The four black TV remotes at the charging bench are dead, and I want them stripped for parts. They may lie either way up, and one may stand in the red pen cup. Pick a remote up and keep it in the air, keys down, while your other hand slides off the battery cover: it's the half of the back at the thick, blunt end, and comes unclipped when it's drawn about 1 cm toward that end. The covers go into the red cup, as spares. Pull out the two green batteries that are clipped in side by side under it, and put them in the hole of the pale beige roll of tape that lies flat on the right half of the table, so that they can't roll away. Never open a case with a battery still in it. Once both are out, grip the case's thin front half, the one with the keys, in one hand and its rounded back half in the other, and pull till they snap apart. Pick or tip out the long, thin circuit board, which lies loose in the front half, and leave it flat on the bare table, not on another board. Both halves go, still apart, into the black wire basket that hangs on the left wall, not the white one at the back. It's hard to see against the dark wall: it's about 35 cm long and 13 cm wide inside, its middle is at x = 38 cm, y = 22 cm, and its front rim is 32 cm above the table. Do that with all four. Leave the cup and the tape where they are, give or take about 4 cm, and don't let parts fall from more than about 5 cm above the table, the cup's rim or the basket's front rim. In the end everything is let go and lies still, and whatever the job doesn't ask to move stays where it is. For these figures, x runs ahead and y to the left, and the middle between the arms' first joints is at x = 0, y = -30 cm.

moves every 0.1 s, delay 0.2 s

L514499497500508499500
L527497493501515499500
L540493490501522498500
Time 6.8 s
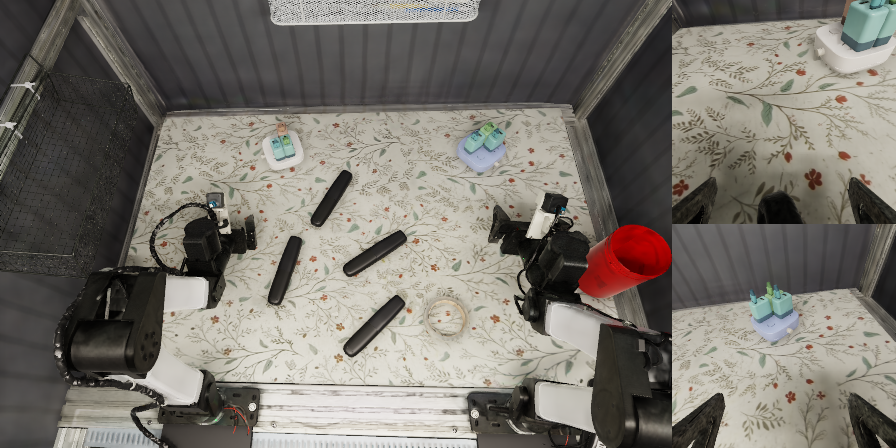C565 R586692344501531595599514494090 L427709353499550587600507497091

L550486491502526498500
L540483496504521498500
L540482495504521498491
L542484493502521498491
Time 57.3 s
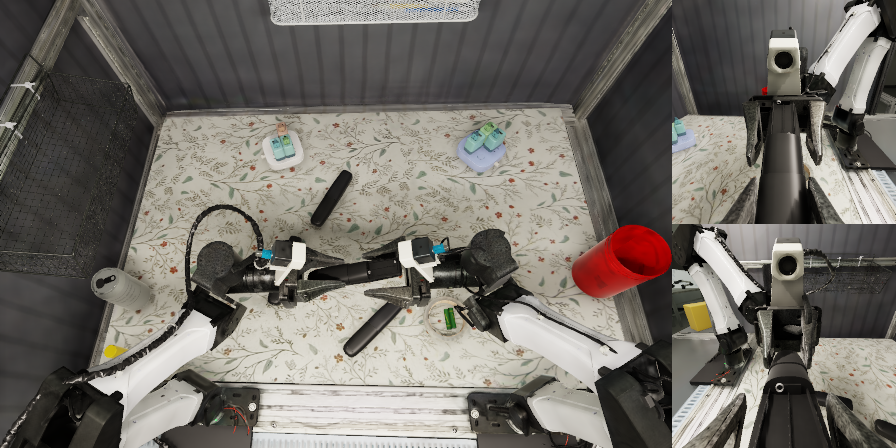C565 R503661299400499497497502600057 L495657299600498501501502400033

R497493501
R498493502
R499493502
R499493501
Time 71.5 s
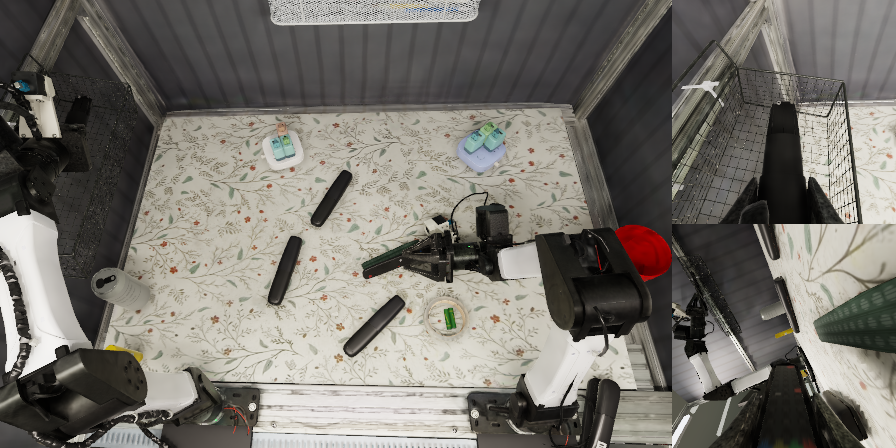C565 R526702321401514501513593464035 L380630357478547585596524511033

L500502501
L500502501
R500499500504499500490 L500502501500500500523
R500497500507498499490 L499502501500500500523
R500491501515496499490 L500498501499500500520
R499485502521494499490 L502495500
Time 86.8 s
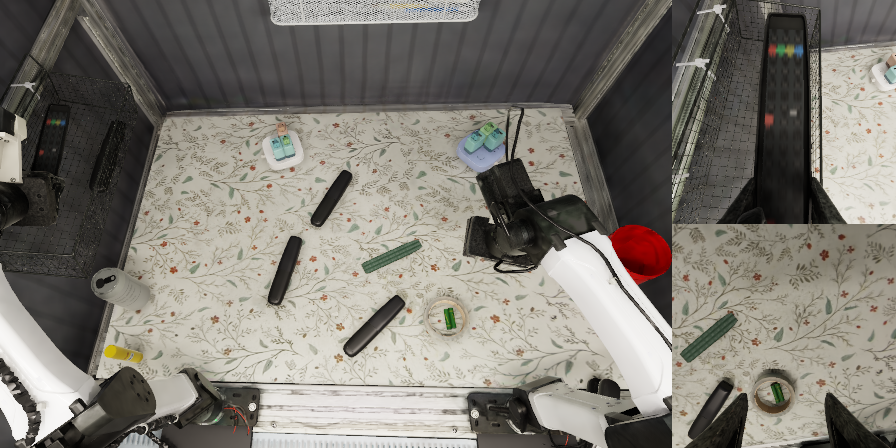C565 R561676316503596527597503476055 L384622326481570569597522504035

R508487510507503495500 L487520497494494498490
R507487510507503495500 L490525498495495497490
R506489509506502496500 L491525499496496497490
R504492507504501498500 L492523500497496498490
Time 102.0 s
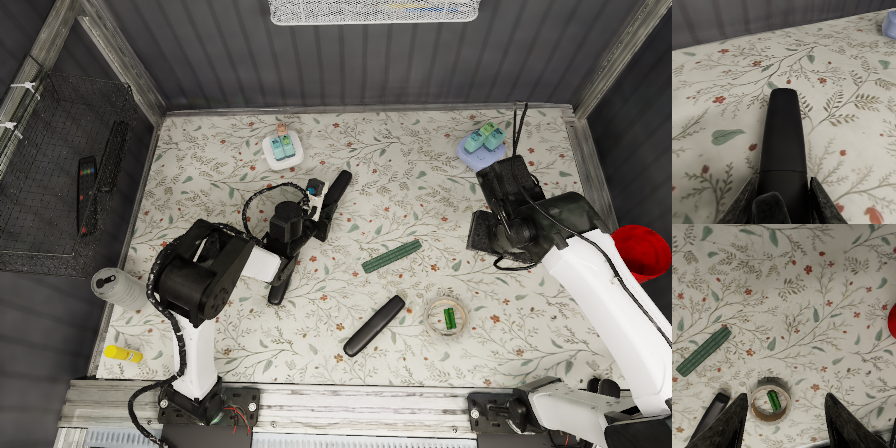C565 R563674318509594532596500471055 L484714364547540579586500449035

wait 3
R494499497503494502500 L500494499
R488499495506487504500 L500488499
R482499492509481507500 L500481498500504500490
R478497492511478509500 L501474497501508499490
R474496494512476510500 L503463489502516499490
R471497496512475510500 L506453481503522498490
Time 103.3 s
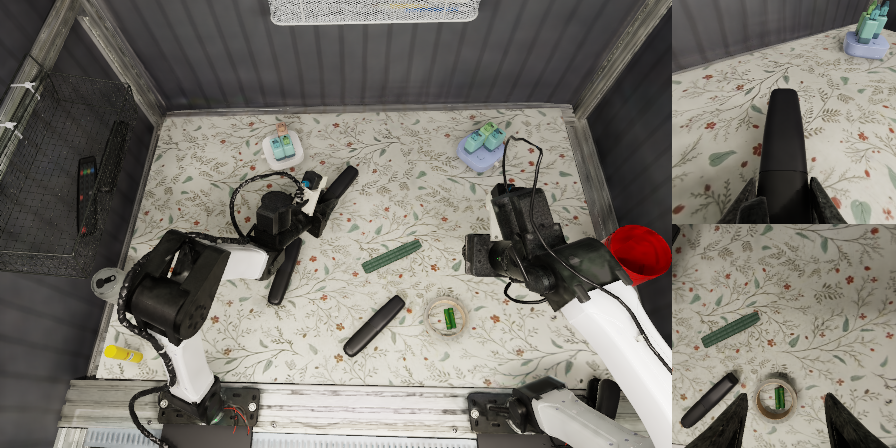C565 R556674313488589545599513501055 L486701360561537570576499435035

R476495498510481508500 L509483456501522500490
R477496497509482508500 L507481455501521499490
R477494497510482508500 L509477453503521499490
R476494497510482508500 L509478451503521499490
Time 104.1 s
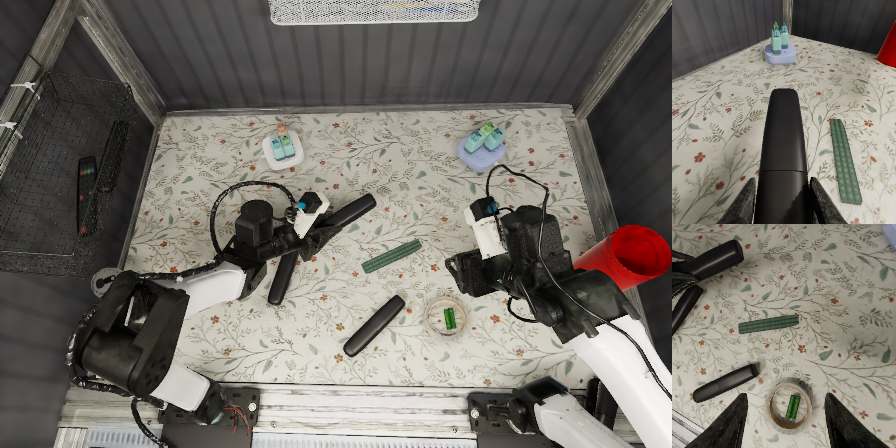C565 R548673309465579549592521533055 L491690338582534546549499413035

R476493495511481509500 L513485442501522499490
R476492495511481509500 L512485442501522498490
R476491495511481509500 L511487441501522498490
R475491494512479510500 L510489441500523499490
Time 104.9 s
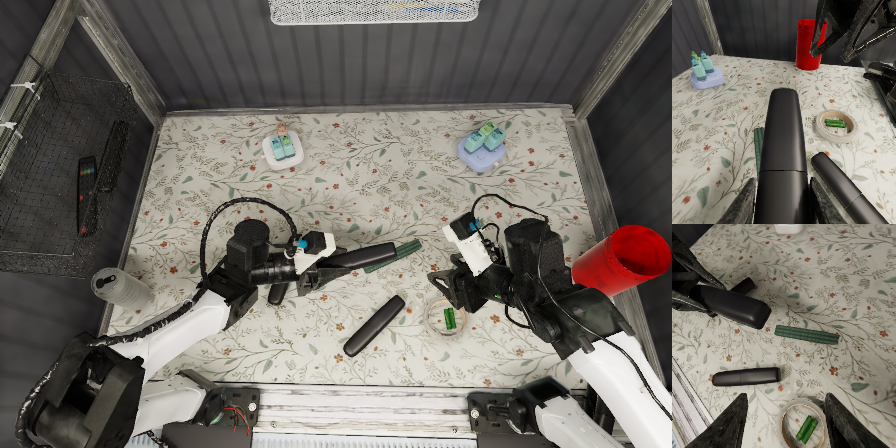C565 R538673305440567544574524563055 L497679311595528516516502401035

R473489491516473513500 L500499471498512500490
R474488491516472513500 L499500478498509500490
R475491490515472513500 L498501482498507500490
R476492490515472513500 L498499485499506500490
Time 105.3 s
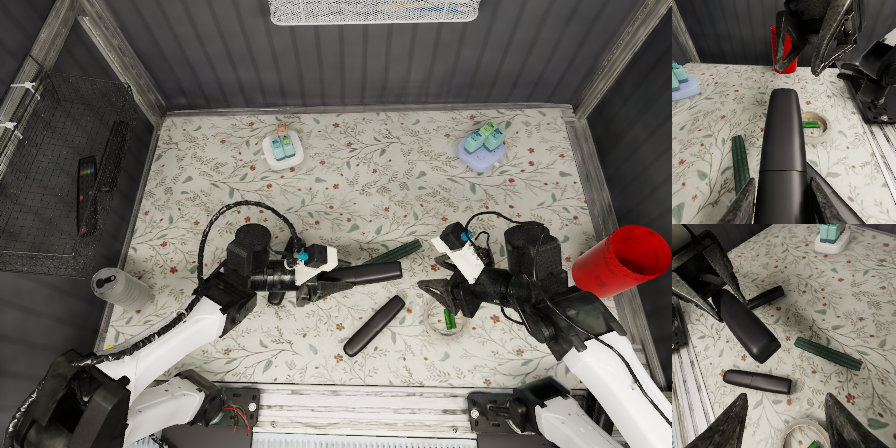C565 R532673303426557537556522580055 L498677304596528506506502400035

R477492489515472513500 L498498486499506499490
R479492489515472513500 L498498486499506499490
R481492489515472513500 L498497487500505499490
R484494490514474513500 L499498489500504499490
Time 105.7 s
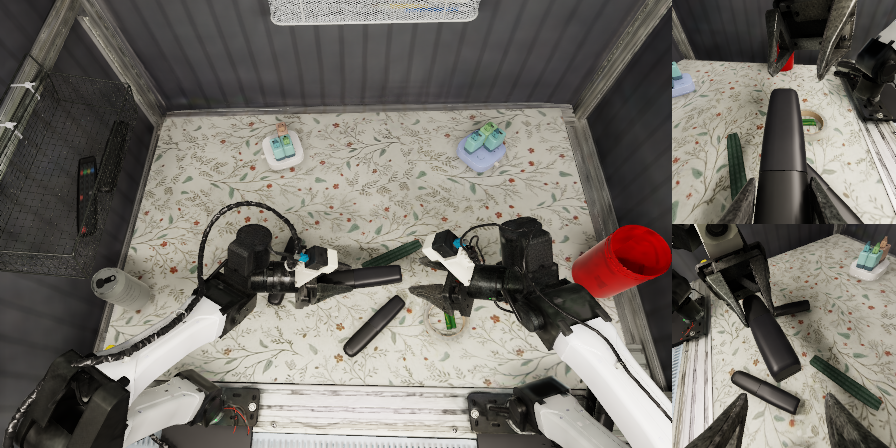C565 R526673302415547524535516592055 L498677303596529505505501400035

R486493490513476512500 L499500492499503499490
R489491491511480511500 L499504495
R491489492510483510500 L499505497
R493486495509487509500 L499503499
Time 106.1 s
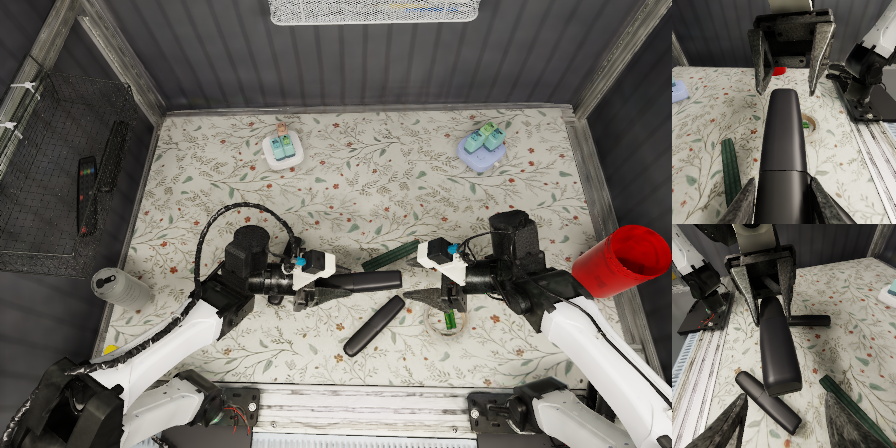C565 R523675301408539509514510599055 L498676300596527501501502400035

R494486496507489508500 L500502501
R490491495504492507500
R487494495502494506500
R487496495501495505500
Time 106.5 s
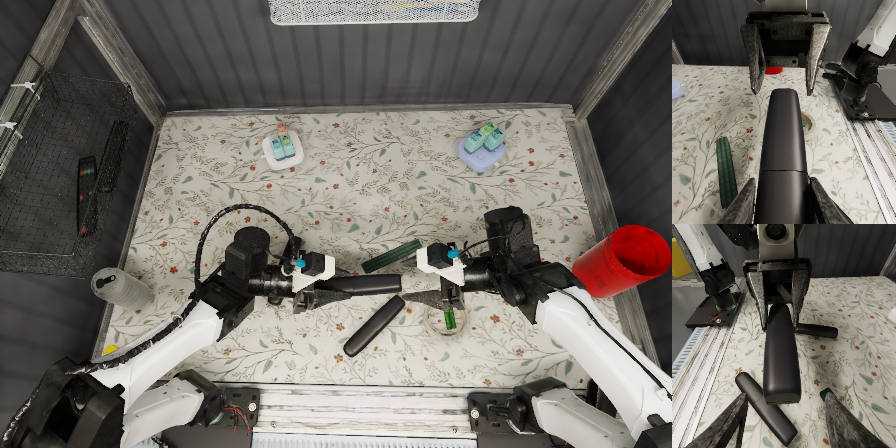C565 R521674300406535503504503600055 L497676300596527500500500400035

R488499494499496504500
R490503495498497503500
R490505495497497503500
R490505496497498502500
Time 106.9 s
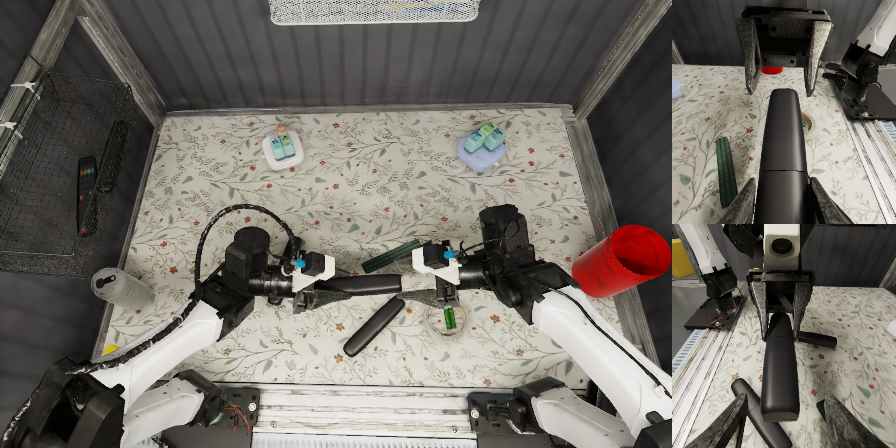C565 R518672300405532502501499600055 L497676300596527500500500400035

R491505496498498501500
R491505497
R492505497
R493506497497499501500
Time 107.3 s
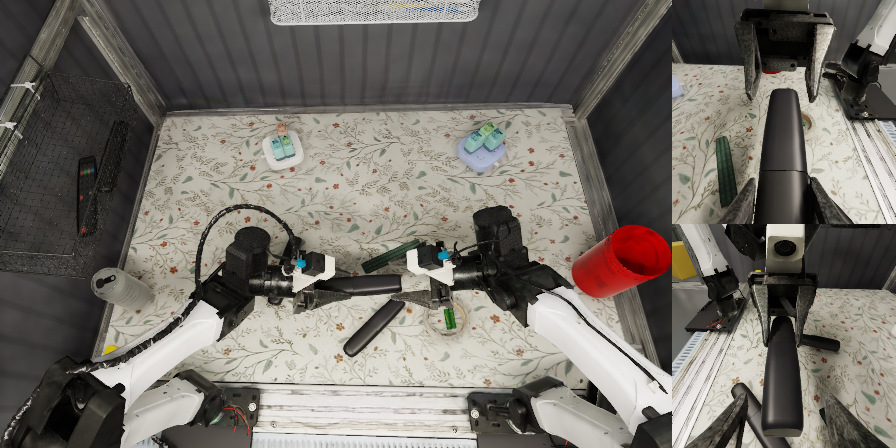C565 R516673300405531501500499600055 L497677300596527500500500400035

R495506496497499501500
R496505496497499501500
R497504496
R497504496
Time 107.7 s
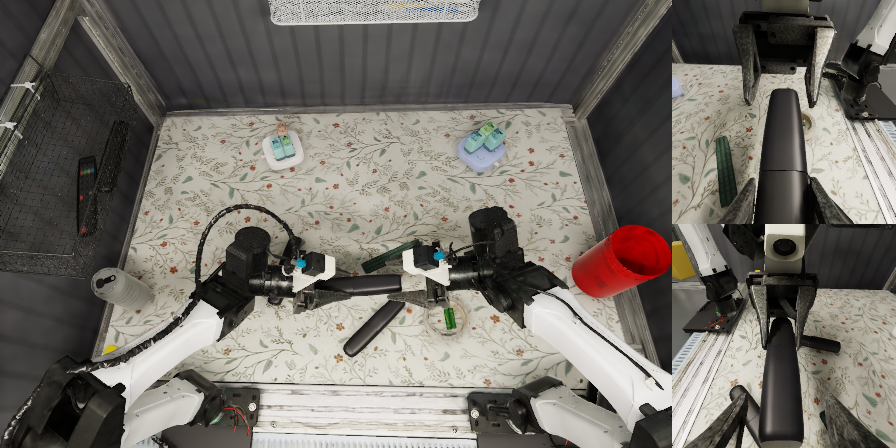C565 R515673300405531501501499600055 L497677300596527500500500400035

R497504496
R498504496498498501500
R498503496
R499501497
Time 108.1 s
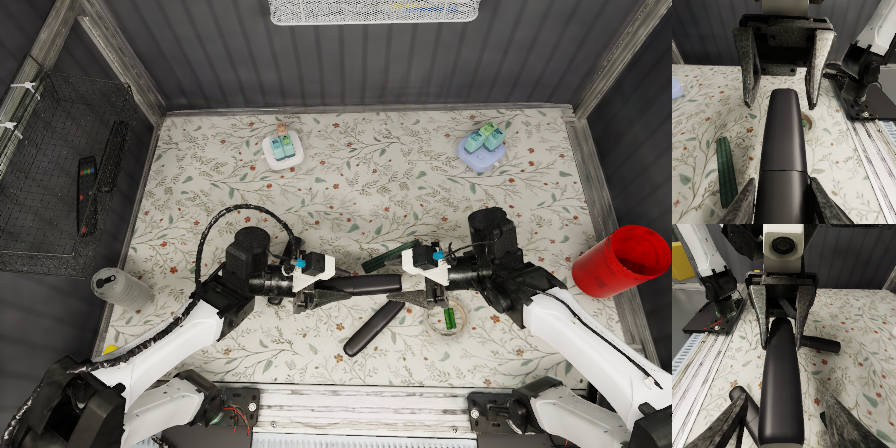C565 R514674300405531501501500600055 L497677300596527500500500400035

R499499497
R499499498
R500499498
R500499498
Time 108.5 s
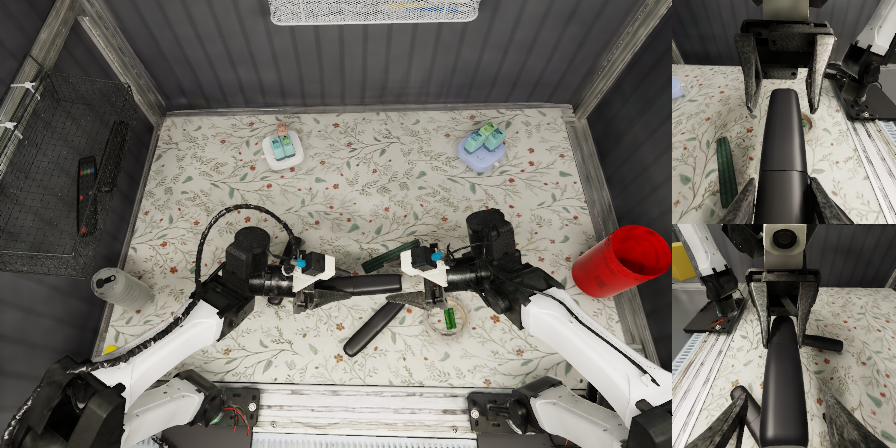C565 R514675300405531500501500600055 L497677300596527500500500400035

hold
hold
hold
hold
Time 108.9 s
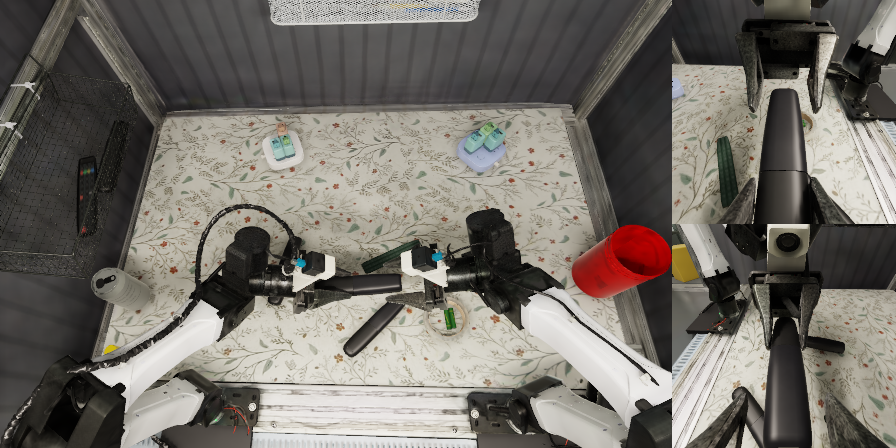C565 R514674300405530499500501600055 L497677300596527500500500400035

hold
R500500500500500500460
R500500500500500500460
R500501500500500500464
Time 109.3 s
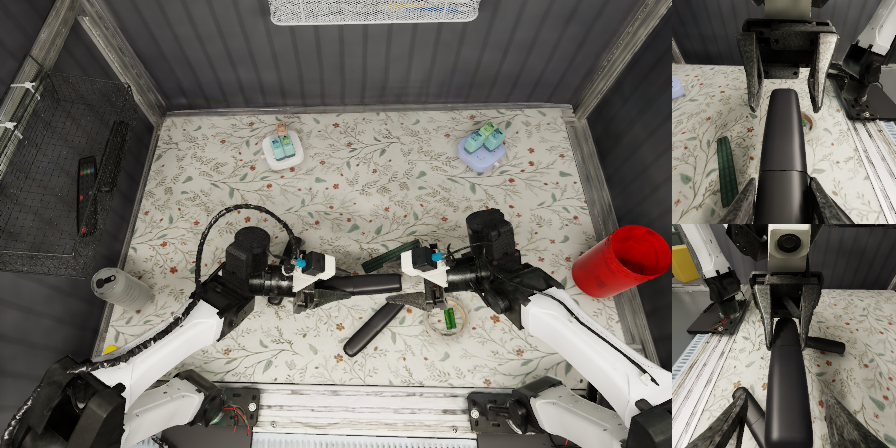C565 R514674299405530499499501600045 L497677300596527500500500400035

R500500500500500500469
R500500500500500500469
R500500500500500500469
hold
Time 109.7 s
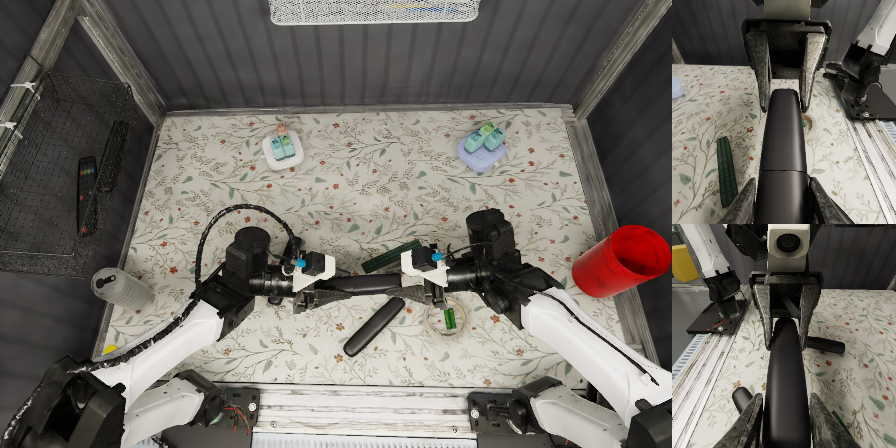C565 R514674299405530499499501600032 L497677300596527500500500400035

hold
hold
hold
L500500500500500501517
L500500500500500501517
L500500500500500500515
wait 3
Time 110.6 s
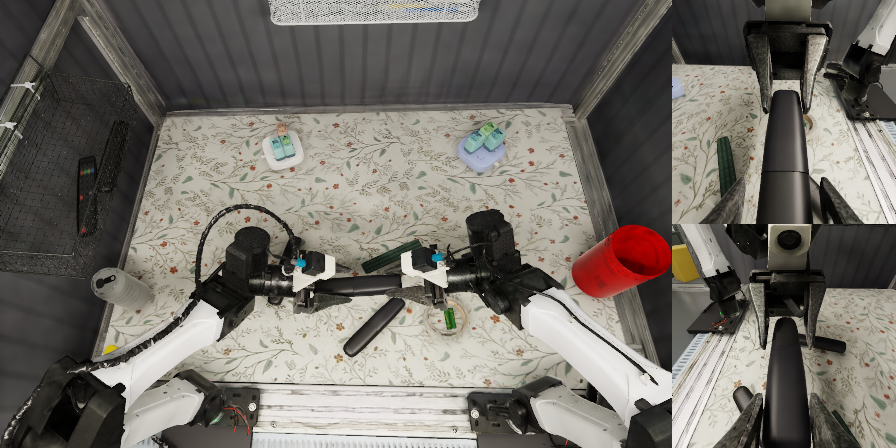C565 R514675299405530499499501600032 L497677300596527500500500400050

L499499500
L499498499
L499498499
L499498499
L499498499
L499498499
L500498499
L500498499
L500498499
L500497499
L500498499
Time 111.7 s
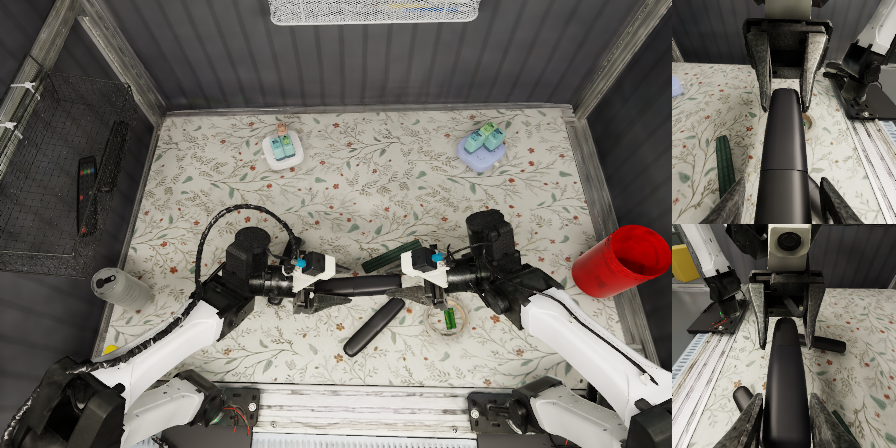C565 R514675299405530499499501600032 L497677300596528500500500400050

hold
hold
hold
L500499500501501500460
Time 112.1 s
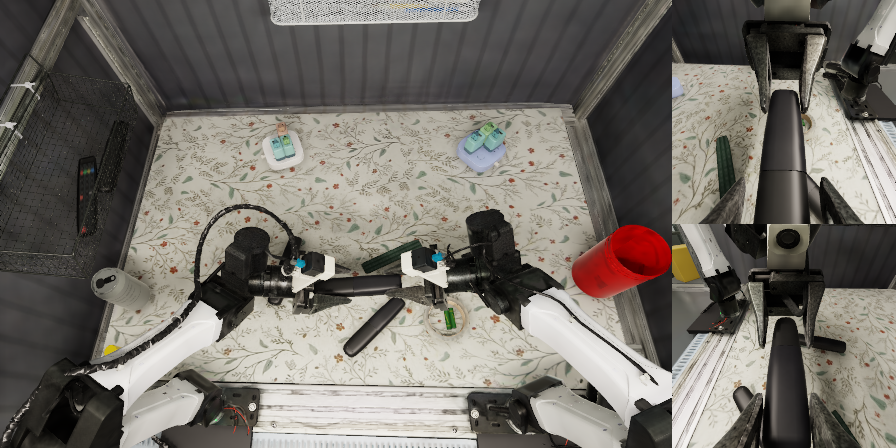C565 R514675299405530499499501600032 L497676299596528500500500400050

L500499500501501500460
L501499500501501500467
L501499499501501500468
L501499500500501500468
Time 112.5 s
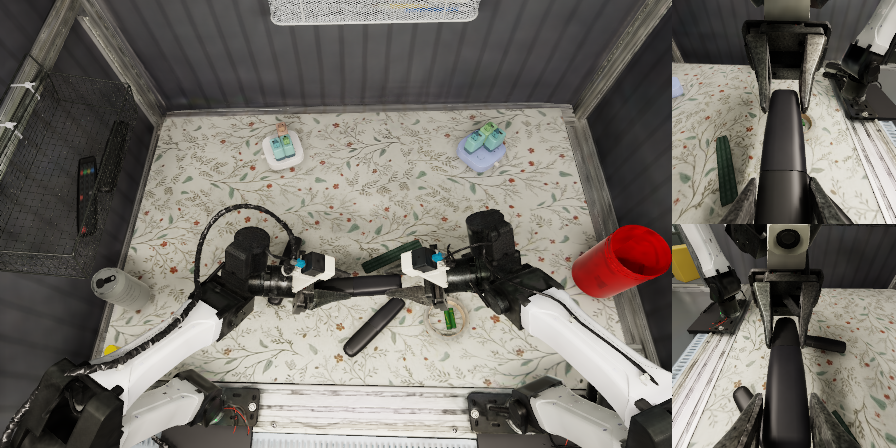C565 R514675299405530499499501600032 L497676299596528500500500400034

hold
hold
hold
hold
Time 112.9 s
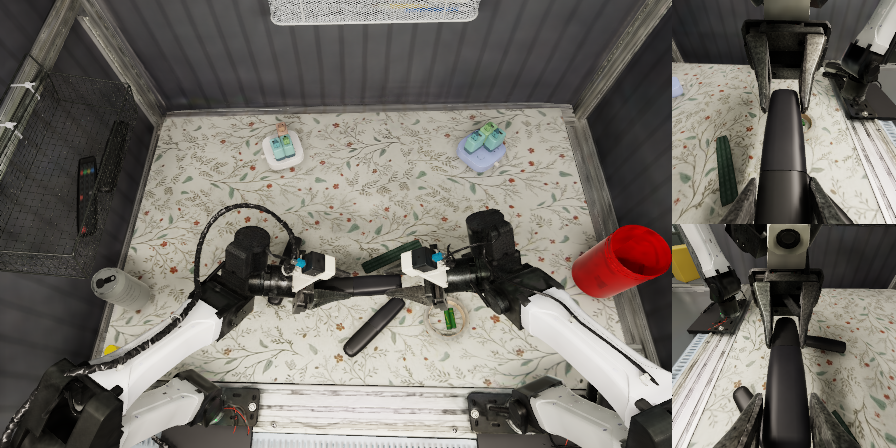C565 R514675299405530499499501600032 L497676300596528500500500400034

R502500500 L498501500
R504499500 L496501500
R506499500 L495501499
R507500499 L493502498
R509501499 L492504498
R511501498 L490505497
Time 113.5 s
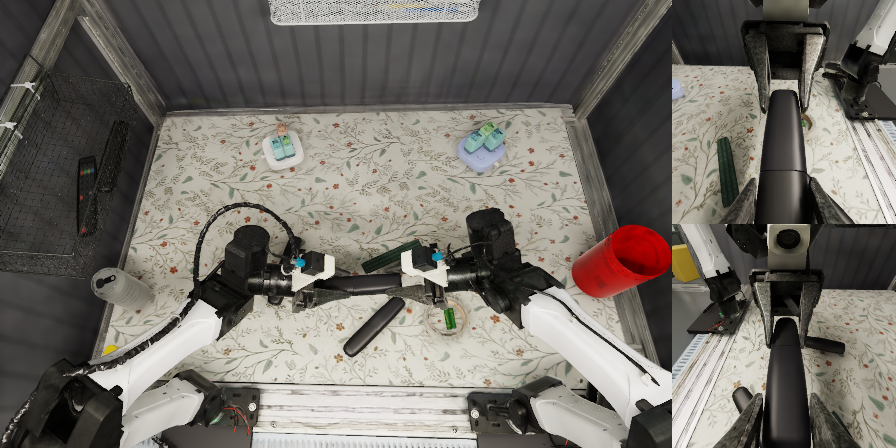C565 R514674300405530499499500600032 L497676300596527500499501400034

R512502498 L488506497
R514502498 L486508497
R515504498497501499490 L484510497497499502490
R517505498496502498490 L483513497496498502490
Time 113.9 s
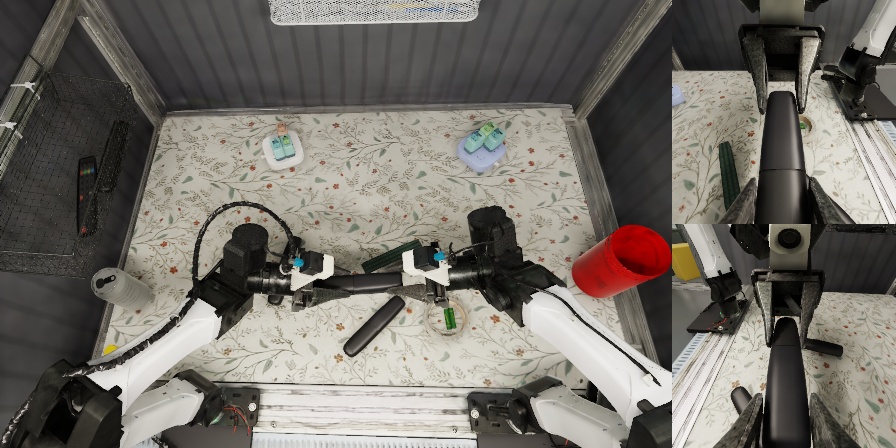C565 R514673300404529498498498600032 L497674300597526499498503400034

R518507498495503498490 L481516497495497503490
R520508498494503498490 L479518497494497504490
R519510499493504497490 L480520498493496504490
R517510499493504497490 L482521498492496504490
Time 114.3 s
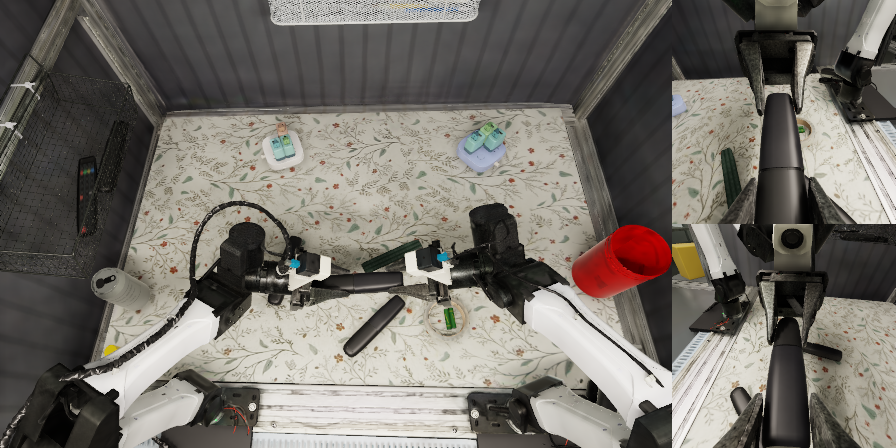C565 R515671300404528497495494600032 L497672299597524497496507400034

R506507493495500498490 L493514493495499502490
R503505492497499499490 L496509493497500501490
R503504493 L497508493497500501490
R502504494 L497507493497500501490
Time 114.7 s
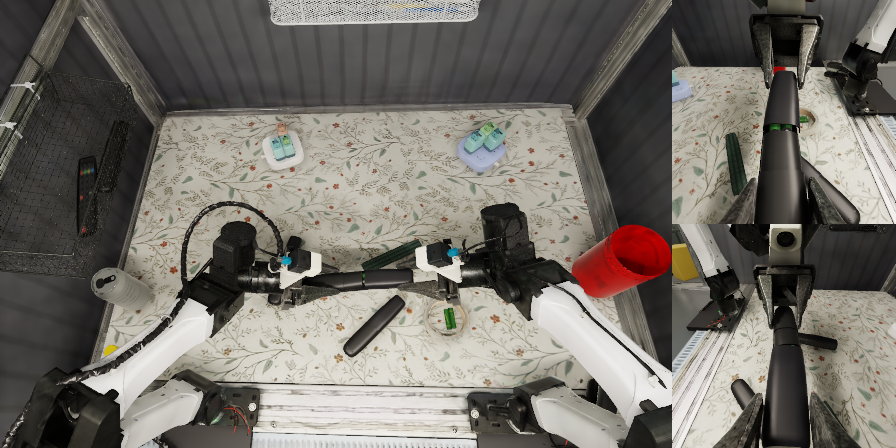C565 R519673301405530500500499600032 L492675301596527501500503400034

R502503494 L498506494
R502503496 L499503497
R502504497
R501504498
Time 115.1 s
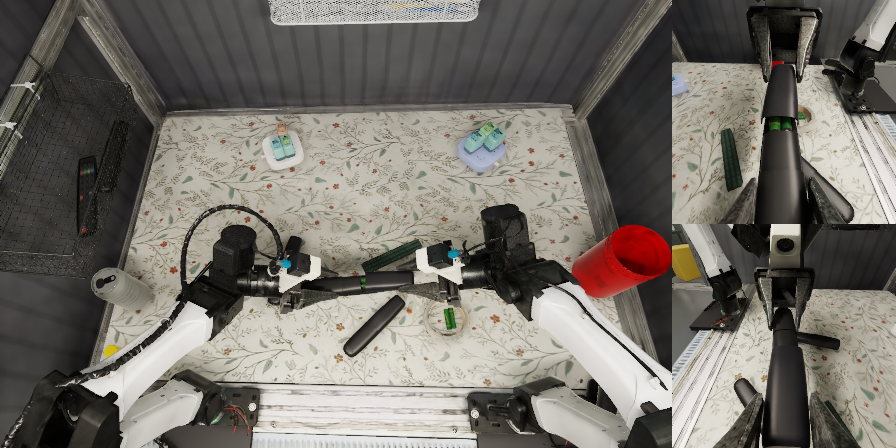C565 R520673300405530499499500600032 L491677300596528500500501400034

R500504498
R500504498
R501503499
hold
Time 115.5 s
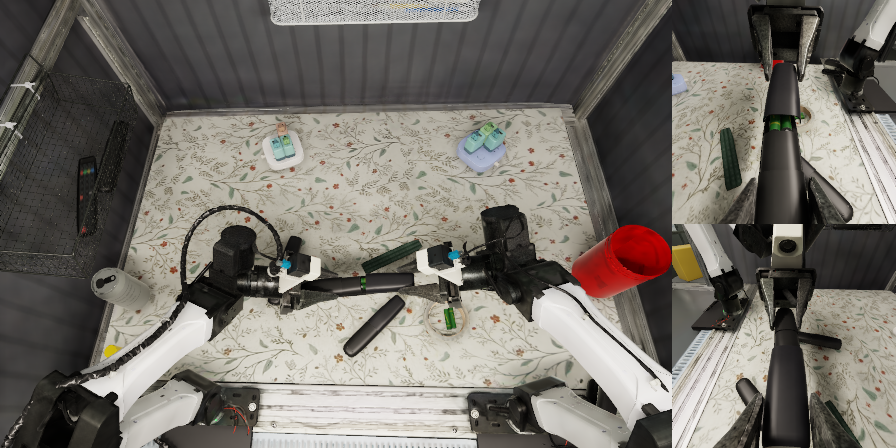C565 R520673299405530499499500600032 L491677300596528500500501400034

hold
hold
R503496500 L500502500
R507491500 L501505500
R512482501 L502509500
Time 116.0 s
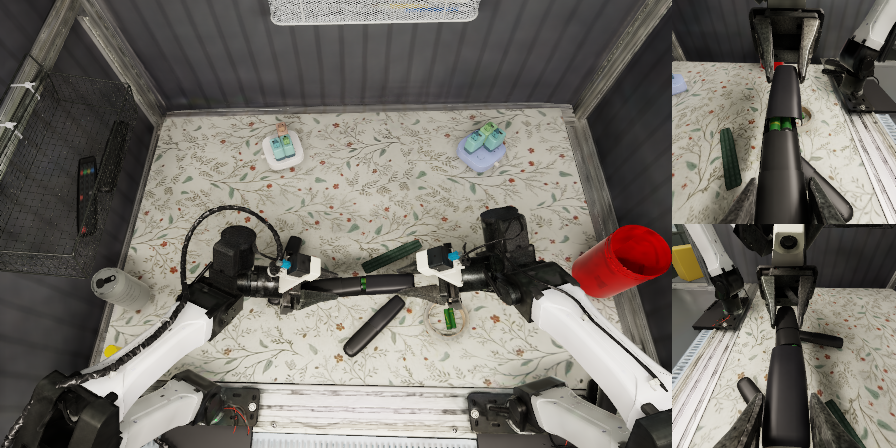C565 R520674299405530498499501600032 L491677299596528500500500400034

R515473502 L502512502
R512473502500503499490 L503512504501496500490
R508482499498506498490 L504510506501493501490
R510489498495512496490 L508508509501486502490
